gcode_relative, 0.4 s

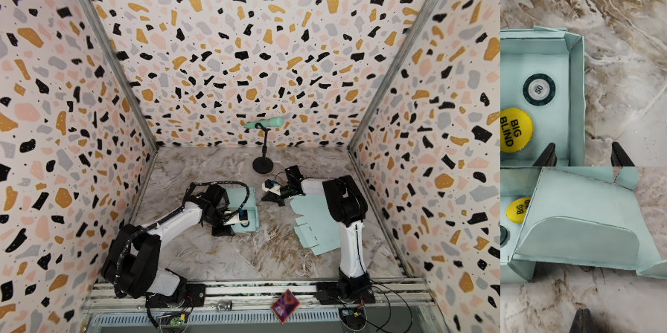R 388 -34 19, -2 85 -52, 100 2 -2, 0. L 217 113 74, 1 -51 -86, -100 -4 2, 41. Camera -129 63 868, 65 -3 -76, -2 -100 2

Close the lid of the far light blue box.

T1 G91 G1 X0.3 Y0.0 Z0.0 A0.1 B0.3 C0.0 S0.0
T2 G91 G1 X0.0 Y0.0 Z0.0 A0.0 B0.0 C0.0 S40.5
